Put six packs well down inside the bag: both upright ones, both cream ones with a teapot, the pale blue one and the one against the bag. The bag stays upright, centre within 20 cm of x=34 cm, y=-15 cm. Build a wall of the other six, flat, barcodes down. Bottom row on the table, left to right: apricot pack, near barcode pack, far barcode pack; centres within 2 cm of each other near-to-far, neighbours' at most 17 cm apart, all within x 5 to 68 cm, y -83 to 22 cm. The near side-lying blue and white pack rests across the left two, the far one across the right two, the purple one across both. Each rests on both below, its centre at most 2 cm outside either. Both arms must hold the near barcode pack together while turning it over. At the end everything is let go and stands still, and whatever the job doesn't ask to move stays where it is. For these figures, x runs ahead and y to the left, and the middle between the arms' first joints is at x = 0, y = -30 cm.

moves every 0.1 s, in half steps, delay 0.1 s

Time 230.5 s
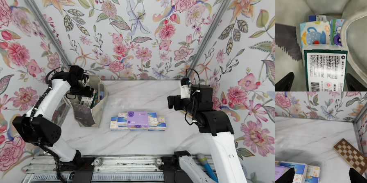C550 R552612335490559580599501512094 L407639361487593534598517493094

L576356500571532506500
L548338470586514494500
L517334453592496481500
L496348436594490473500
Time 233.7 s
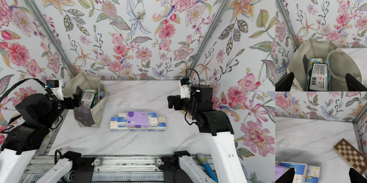C550 R552612336490559580599501512094 L412599335497526597600505502094

done
